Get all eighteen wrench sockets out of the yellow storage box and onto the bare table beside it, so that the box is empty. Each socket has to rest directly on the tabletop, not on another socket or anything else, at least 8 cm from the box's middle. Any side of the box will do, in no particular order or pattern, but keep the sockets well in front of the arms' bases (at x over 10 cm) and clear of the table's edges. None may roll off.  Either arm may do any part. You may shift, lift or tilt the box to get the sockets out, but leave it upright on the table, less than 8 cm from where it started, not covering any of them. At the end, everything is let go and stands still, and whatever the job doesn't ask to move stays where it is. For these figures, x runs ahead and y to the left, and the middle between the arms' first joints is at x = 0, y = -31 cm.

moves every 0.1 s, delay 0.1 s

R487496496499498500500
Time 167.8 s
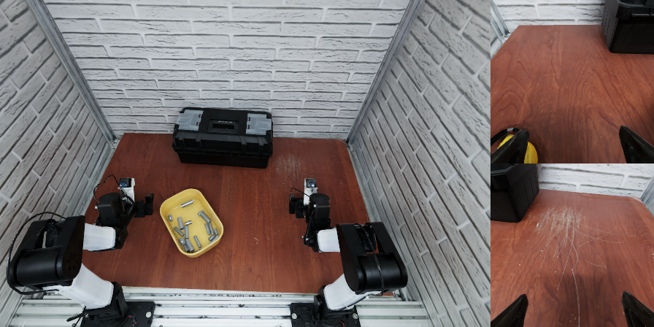C551 R563703377503545589600491501093 L405705375502547588600499499094

R475493493498497499500
R463488489497495499500
R461485488497496499500
R464486488497498499500
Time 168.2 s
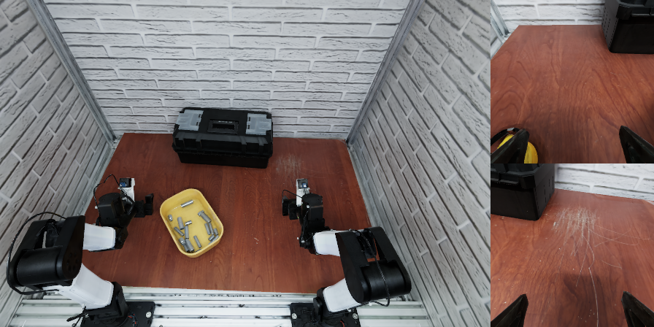C551 R551700374495547588599491510093 L405705375502547588600499499094

R479490493497501499500
R479490493497502498490
R476488492496501498490
R468484490497500498494
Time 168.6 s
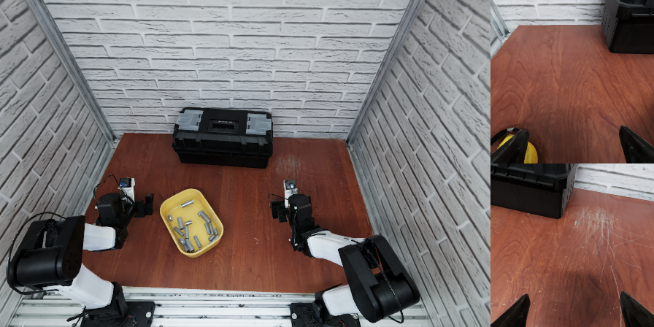C551 R541699371493550586598489515084 L405705375502547588600499499094

R475485493
R478488493498501499493
R476490491497501499493
R468486490497500499500
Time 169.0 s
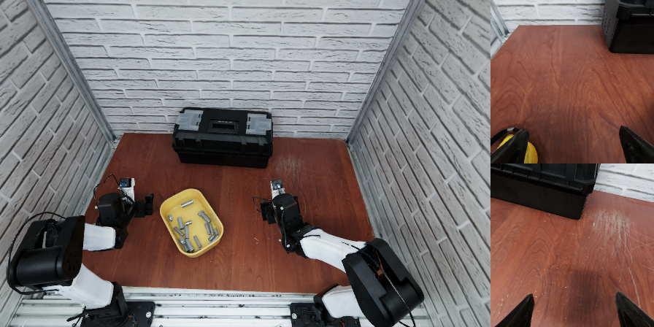C551 R531696368489553584597488520077 L405705375502547588600499499094

R474486493
R477488494498501499493
R475492492497501498493
R468491490497500497500
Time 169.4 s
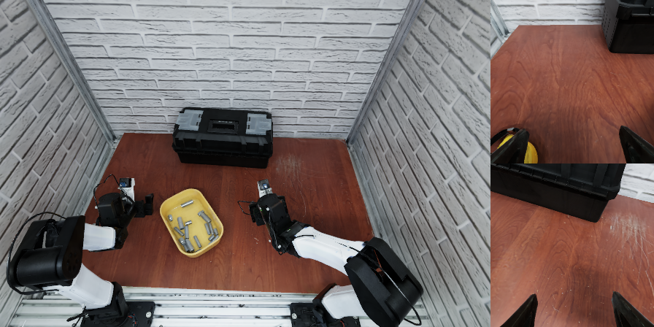C551 R520692364485554583596489525070 L405705375502547588600499499094

R474494492498500498500
R476496493497501497493
R475498492497501497493
R466496491497500497500
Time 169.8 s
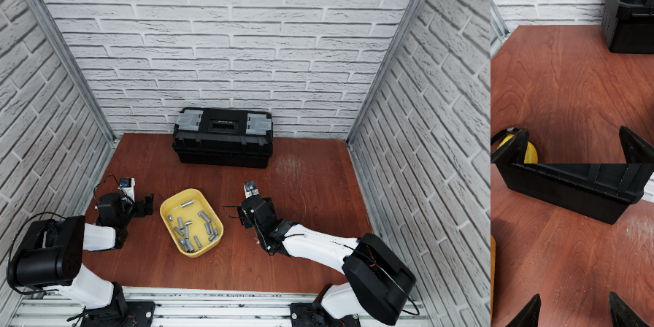C551 R509690361482557580595488530064 L405705375502547588600499499094

R473496492
R475497493498501498493
R474498492497501497493
R465497491497499497500
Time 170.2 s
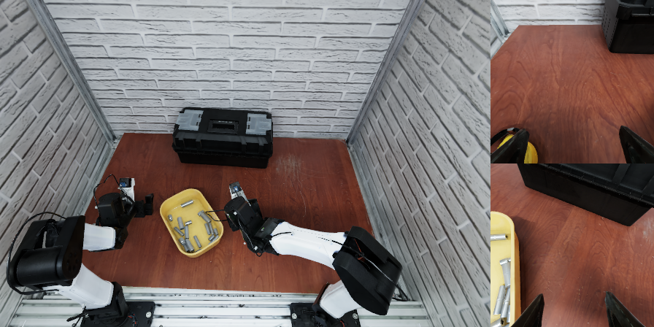C551 R497690358479559578593488534057 L405705375502547588600499499094

R473497492498499498500
R475499492498500497493
R474501492498500497493
R463501490498498497500
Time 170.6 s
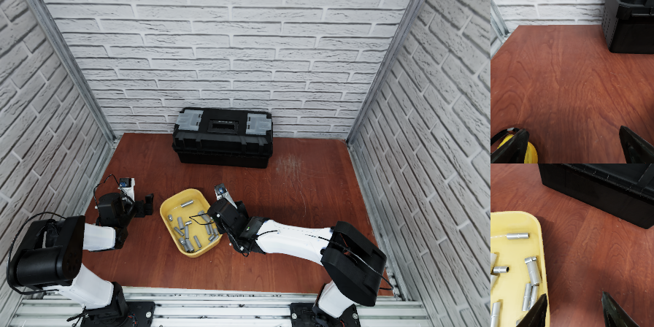C551 R486689355476562575591488539051 L405705375502547588600499499094

R473500492498499497500
R474501492498500497493
R473502492498500497493
R463503490498498497500
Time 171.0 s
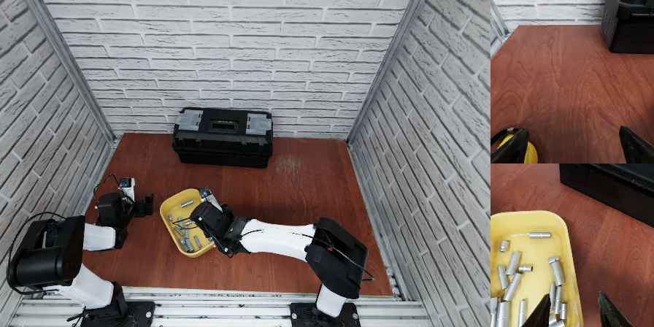C551 R475690351473564572589488544044 L405705375502547588600499499094

R473504491498499497500
R474504492498499496500
R472504491498499496500
R463504489498497497500
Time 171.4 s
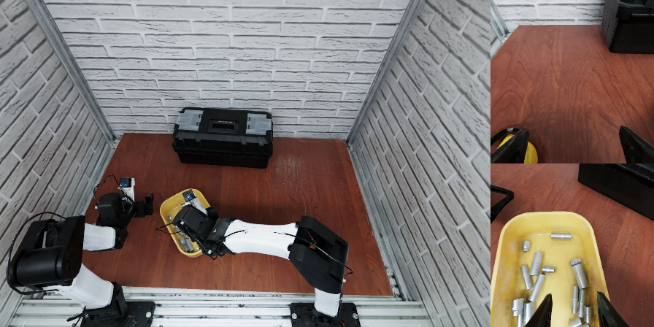C551 R464691348471566569587488548044 L405705375502547588600499499094

R473505490498498497500
R475506490498498496500
R476506492497499496500
R473505492497498497500
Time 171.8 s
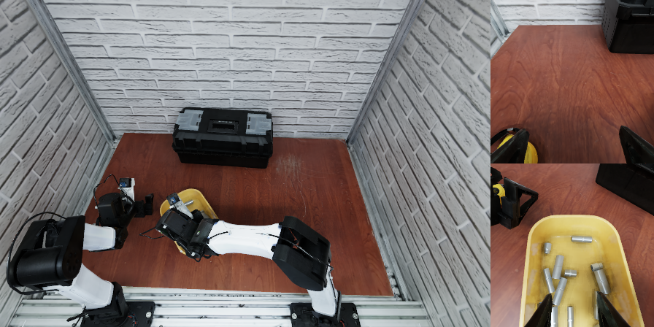C551 R453691346469567567585488551044 L405705375502547588600499499094

R476506490497498497500
R482507490497498496500
R490506493498499497500
R492506494498499497500
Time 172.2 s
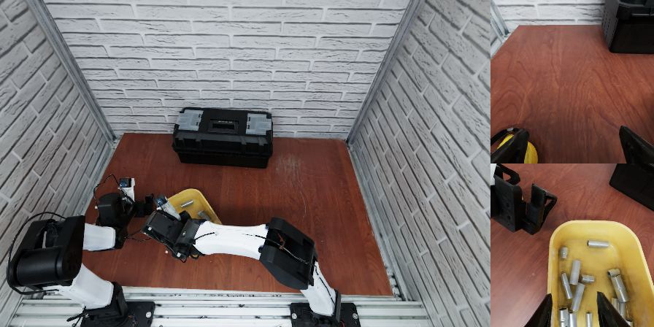C551 R446692343467569565583488554044 L405705375502547588600499499094

R493506494498499497500
R490506495498499498500
R489505494
R490506494
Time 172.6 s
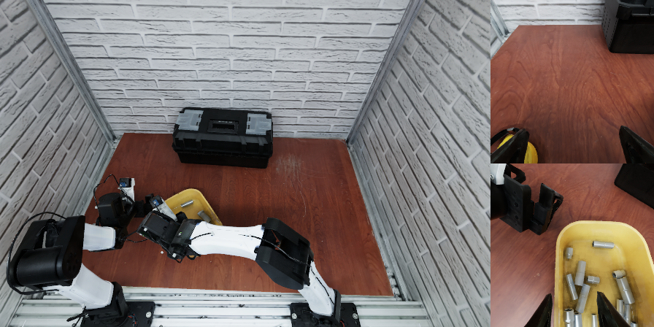C551 R444692343467569564583488555044 L405705375502547588600499499094

R490505494498499498500
R491505494498499498500
R494505495
R497505496
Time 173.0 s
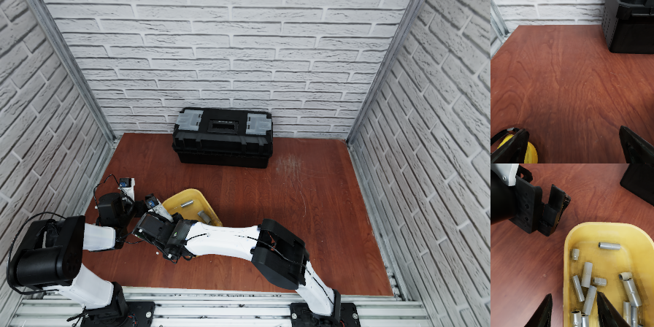C551 R441692342467570563582489556044 L405705375502547588600499499094

R499505497
R499505497
R499505497
R498504497
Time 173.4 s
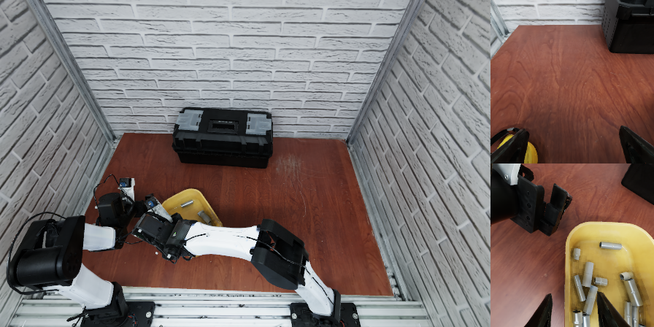C551 R441693342467570563582488556044 L405705375502547588600499499094

R499504498
R499502498
hold
hold
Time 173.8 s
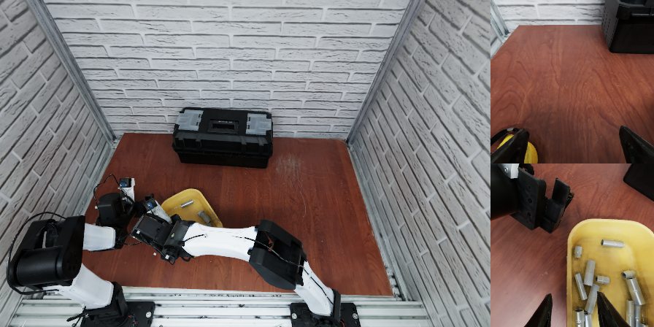C551 R441694341468571562582488556044 L405705375502547588600499499094

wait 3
R500512504
R499522506
R499524506
R502528505
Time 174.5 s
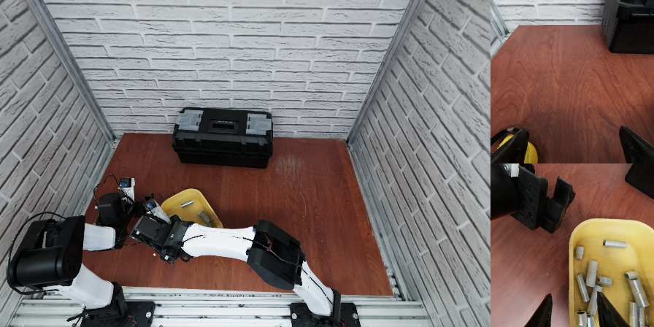C551 R440697341467571562582488556044 L405705375502547588600499499094

R503526504
R502522504
R502520504
R502517504
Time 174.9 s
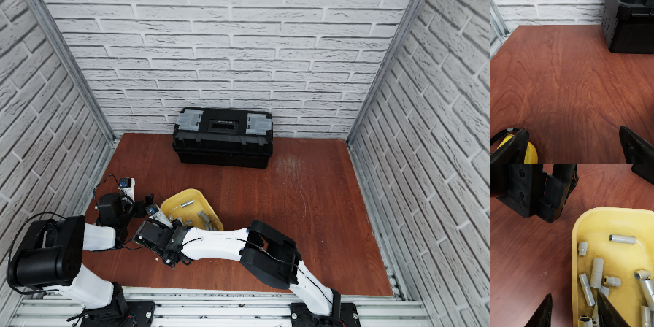C551 R440703341468571562582488556044 L405705375502547588600499499094

R502515504
R503515504
R503515503
R505517503
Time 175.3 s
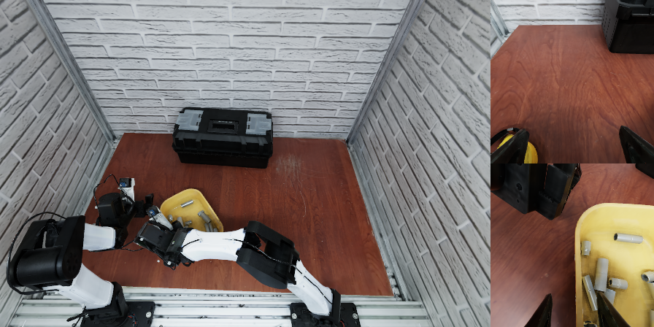C551 R439705341467571562582489556044 L405705375502547588600499499094

R505516503
R505513503500499498490
R504509503500499499490
R504507503500499499494
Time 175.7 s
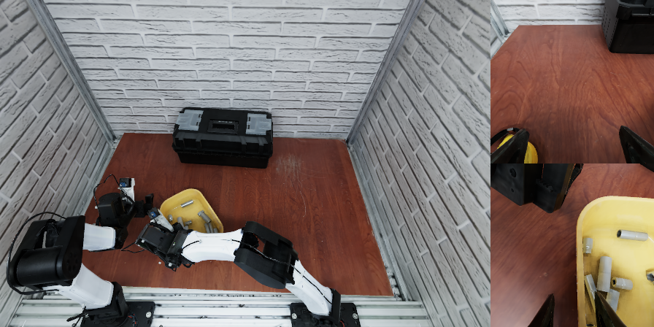C551 R439708341467571562582489556035 L405705375502547588600499499094

R505506503
R505507503
R505506503
R502502502501500499466
